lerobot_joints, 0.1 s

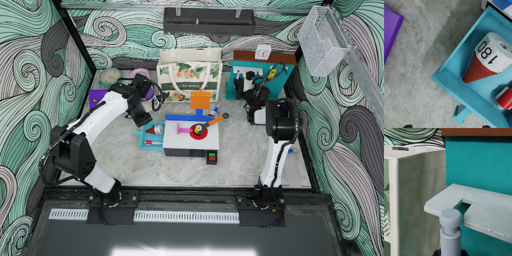R joints 0 122 57 64 -26 0, 539 -234 161, 90 43 0, 43 -90 0, 16. L joints -23 88 76 -63 -7 34, 306 200 169, 27 2 -96, -80 -56 -24, 56. Camera -194 -12 931, 51 0 -86, 1 -100 1
{"right_j1.pos": 0.3, "right_j2.pos": 122.0, "right_j3.pos": 56.9, "right_j4.pos": 64.2, "right_j5.pos": -25.8, "right_j6.pos": 0.2, "right_grip.pos": 17, "left_j1.pos": -22.9, "left_j2.pos": 88.2, "left_j3.pos": 75.6, "left_j4.pos": -63.1, "left_j5.pos": -7.5, "left_j6.pos": 34.2, "left_grip.pos": 59}

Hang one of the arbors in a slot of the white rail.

{"right_j1.pos": 0.3, "right_j2.pos": 122.0, "right_j3.pos": 56.9, "right_j4.pos": 64.2, "right_j5.pos": -25.8, "right_j6.pos": 0.2, "right_grip.pos": 0, "left_j1.pos": -22.8, "left_j2.pos": 87.2, "left_j3.pos": 75.5, "left_j4.pos": -66.0, "left_j5.pos": 1.2, "left_j6.pos": 61.5, "left_grip.pos": 58}
